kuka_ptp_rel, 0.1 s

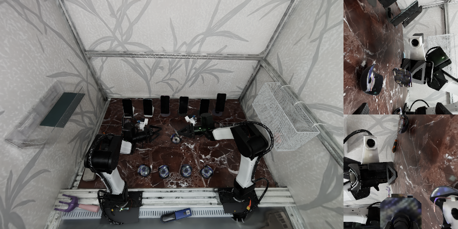R joints 21 112 52 27 -62 50, 342 -17 97, 5 97 -25, 15 -26 -95, 19. L joints -6 101 31 51 60 -65, 340 119 116, 37 -91 -17, -7 -21 98, 72. Camera -122 76 854, 63 -5 -78, -4 -100 3

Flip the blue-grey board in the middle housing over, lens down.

R: PTP_REL {A1 0.04, A2 1.41, A3 -1.24, A4 6.31, A5 0.46, A6 5.09}
R: GRIP(5.1)
L: PTP_REL {A1 -1.63, A2 3.02, A3 1.77, A4 3.62, A5 0.65, A6 -2.86}
L: GRIP(72.1)
